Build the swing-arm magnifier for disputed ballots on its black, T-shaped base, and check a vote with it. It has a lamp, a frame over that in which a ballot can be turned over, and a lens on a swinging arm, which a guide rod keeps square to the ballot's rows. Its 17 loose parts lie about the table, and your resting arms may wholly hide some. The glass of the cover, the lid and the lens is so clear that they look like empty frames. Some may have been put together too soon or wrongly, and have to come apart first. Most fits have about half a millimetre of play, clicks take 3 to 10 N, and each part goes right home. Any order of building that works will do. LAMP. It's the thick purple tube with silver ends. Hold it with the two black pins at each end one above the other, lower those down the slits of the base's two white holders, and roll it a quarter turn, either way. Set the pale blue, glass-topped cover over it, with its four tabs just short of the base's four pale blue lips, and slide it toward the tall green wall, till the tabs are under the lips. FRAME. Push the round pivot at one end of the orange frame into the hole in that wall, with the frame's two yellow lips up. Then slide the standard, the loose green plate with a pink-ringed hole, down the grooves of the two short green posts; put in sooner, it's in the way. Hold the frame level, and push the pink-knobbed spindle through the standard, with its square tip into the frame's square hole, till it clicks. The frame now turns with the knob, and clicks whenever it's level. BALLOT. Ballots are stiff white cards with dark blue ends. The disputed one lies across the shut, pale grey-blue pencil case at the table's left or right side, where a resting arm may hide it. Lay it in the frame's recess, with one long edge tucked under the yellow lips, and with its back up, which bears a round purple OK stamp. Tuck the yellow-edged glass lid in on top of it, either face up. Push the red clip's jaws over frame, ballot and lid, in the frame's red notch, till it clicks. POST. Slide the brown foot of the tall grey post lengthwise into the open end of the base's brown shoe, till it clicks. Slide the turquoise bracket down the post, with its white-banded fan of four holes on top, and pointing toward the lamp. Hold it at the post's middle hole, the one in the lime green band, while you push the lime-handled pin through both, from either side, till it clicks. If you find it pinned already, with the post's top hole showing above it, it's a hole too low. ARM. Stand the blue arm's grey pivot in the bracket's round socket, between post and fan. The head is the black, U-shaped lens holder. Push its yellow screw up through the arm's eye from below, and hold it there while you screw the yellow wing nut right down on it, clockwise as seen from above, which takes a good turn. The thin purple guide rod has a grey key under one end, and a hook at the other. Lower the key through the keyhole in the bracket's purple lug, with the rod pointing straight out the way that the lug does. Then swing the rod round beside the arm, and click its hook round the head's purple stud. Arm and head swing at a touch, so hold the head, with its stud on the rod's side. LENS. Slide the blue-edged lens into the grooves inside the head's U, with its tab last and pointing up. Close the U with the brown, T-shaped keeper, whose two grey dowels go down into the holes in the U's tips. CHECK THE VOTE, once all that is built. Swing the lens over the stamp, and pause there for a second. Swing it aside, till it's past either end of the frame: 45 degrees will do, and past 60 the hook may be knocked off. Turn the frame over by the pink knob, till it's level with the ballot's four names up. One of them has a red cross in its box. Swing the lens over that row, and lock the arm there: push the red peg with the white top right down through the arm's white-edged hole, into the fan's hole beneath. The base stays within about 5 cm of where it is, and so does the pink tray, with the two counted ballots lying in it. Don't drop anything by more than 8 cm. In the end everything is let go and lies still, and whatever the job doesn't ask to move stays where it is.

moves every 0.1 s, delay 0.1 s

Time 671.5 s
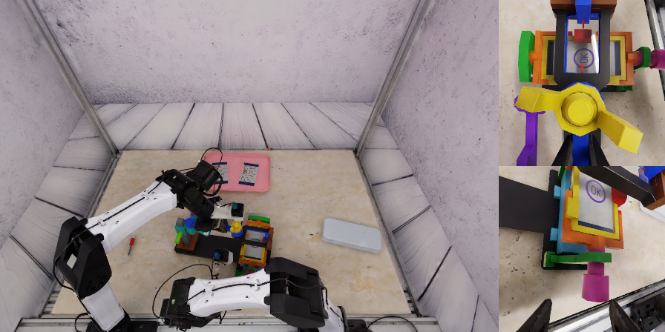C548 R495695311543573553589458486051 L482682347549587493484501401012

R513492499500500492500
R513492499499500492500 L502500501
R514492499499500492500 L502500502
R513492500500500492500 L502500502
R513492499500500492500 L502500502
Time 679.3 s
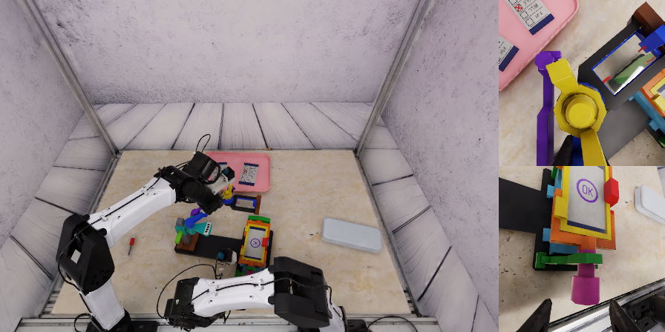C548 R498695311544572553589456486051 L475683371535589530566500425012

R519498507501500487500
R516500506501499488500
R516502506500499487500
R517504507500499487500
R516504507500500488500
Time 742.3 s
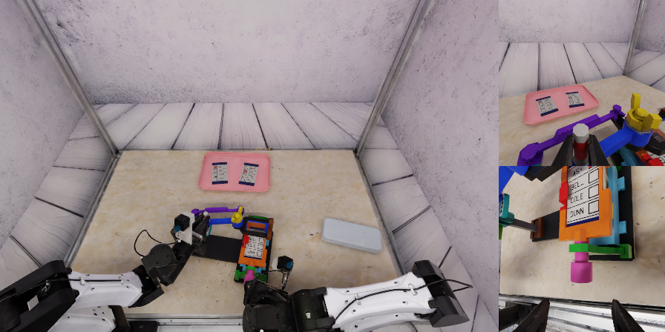C548 R505689307461570560581557487056 L467672353544498590590497456012

L499530498492500510500
L498524498494500509500
L498524498494500509500
L498524498494500509500
L499511499497500504500
L500498501500500500500
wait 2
L500501501500500501517
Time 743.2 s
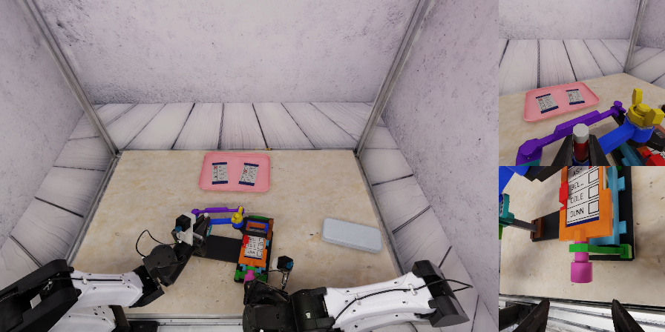C548 R505689307461570560581557487056 L467674353544500590590497456012

L500501501500500501517
L500497501501500499511
L500493501
L500494501
L500494501
L500494501
L500494501
L500494501
L500494501
L500494501
L500494501
L500494501
L500494501
L500494501
L500495501
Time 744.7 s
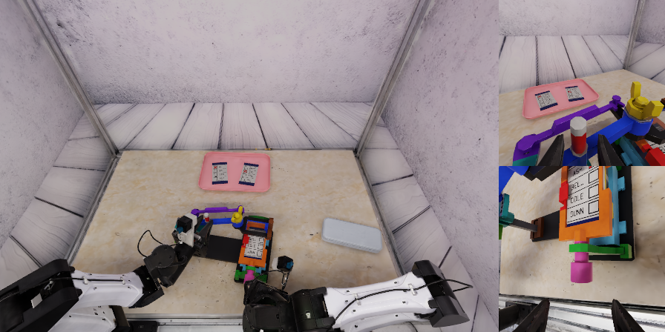C548 R505689307461570560581557487056 L468675352545502589589498455029

L501495501
L501495501
L501496500
L500498500
hold
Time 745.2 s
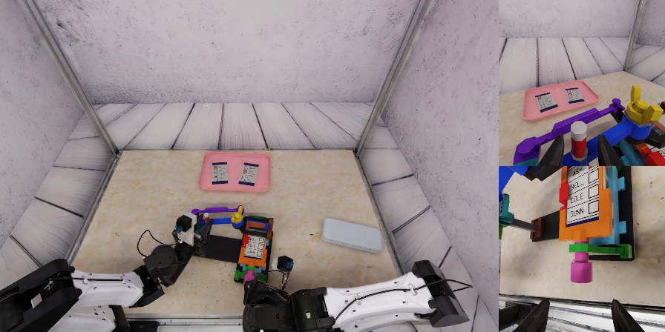C548 R505689307461570560581557487056 L468674353545501589589498455029

hold
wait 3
L496499493499499501500
L491496487
L488494481
L488497478498500502500
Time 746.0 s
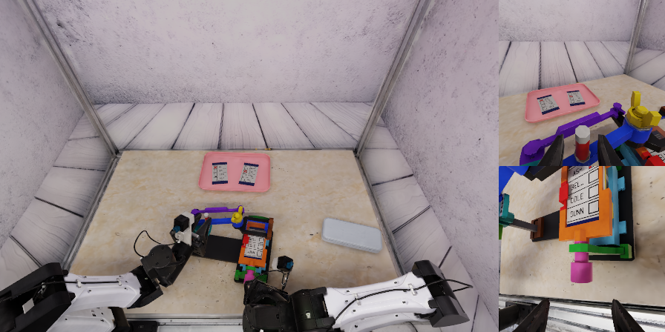C548 R505689307461570560581557487056 L466671351544498590590496456029

L491498480497500504500
L492496482497500505500
L494501485496500505500
L495505489496500506500
L497510491495500507500
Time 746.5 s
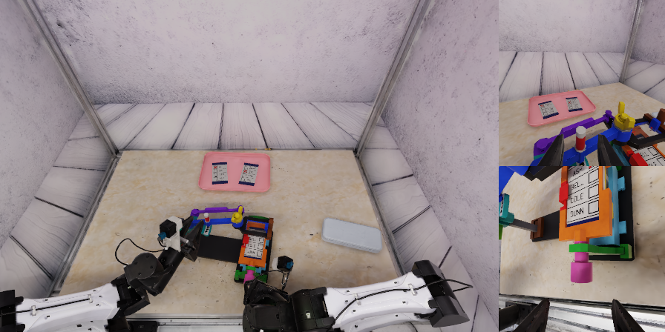C548 R505689307461570560581557487056 L463663344544494589589494455029

L497509491496500507500
L499506492497500505500
L499505495498500504500
L500506498498500504500
L501504498498500503500
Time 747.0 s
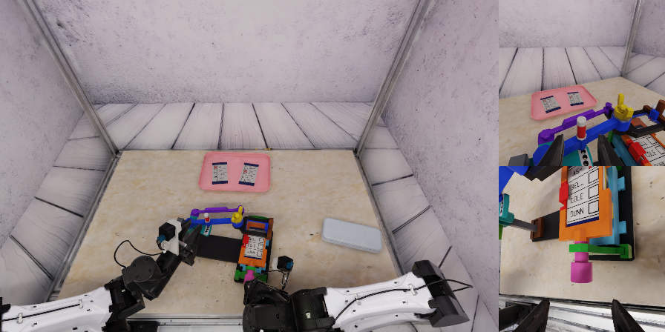C548 R505689307461570560581557487056 L462665342544499590590496456029

L501502498
L501501498
L501499498
hold
hold
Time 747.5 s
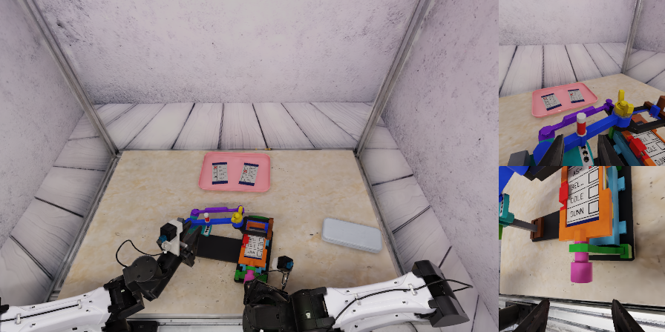C548 R505689307461570560581557487056 L462665342544501590590498456029

hold
hold
hold
hold
hold
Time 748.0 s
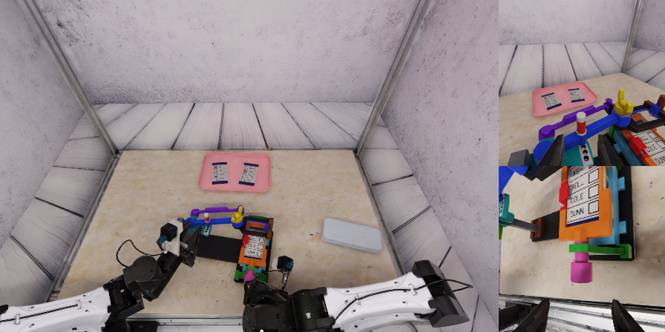C548 R505689307461570560581557487056 L462666342544502590590498456029

hold
hold
hold
hold
hold
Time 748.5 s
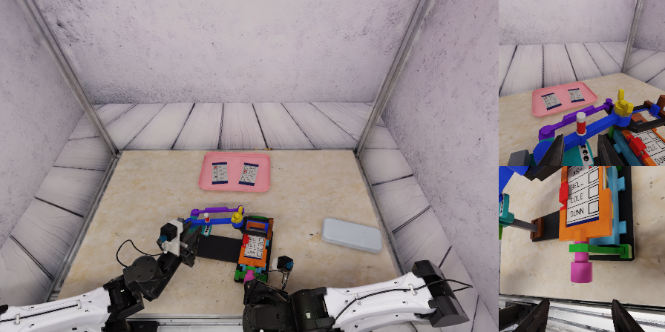C548 R505689307461570560581557487056 L462666342544501590590498456029

hold
hold
hold
hold
hold
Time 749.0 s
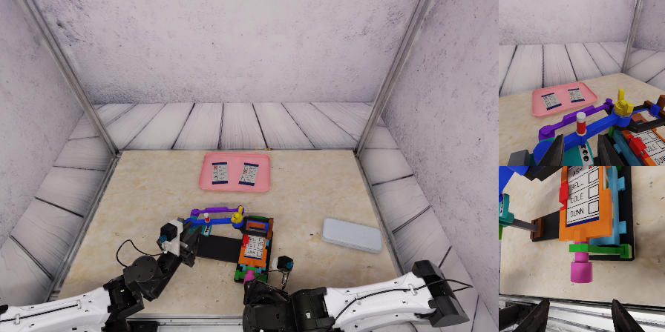C548 R505689307461570560581557487056 L462666342544501590590498456029

done
